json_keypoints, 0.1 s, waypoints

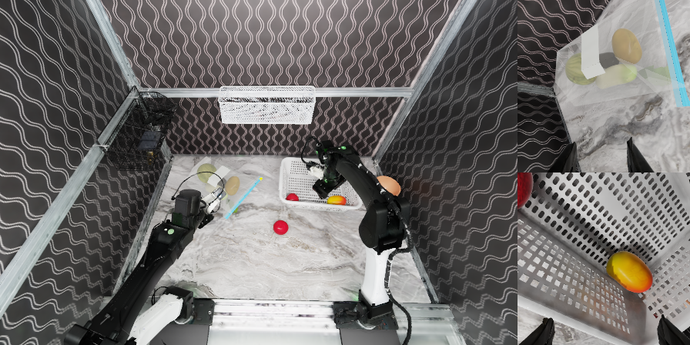R 417 -227 152, 14 -15 -98, 61 -76 21, 80. L 311 255 219, 81 0 -59, -46 -63 -63, 40. Camera -97 38 884, 64 2 -77, 2 -100 -1
{"right": {"points": [400.6, -208.2, 269.3, 386.3, -188.4, 141.6, 447.8, -264.9, 162.3]}, "left": {"points": [214.2, 254.4, 289.5, 297.5, 236.0, 200.0, 324.6, 273.8, 237.4]}}

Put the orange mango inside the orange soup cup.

{"right": {"points": [440.9, -272.2, 262.9, 395.5, -263.8, 141.2, 488.6, -301.8, 145.5]}, "left": {"points": [215.0, 255.1, 290.3, 297.7, 235.9, 200.2, 325.0, 274.4, 237.1]}}
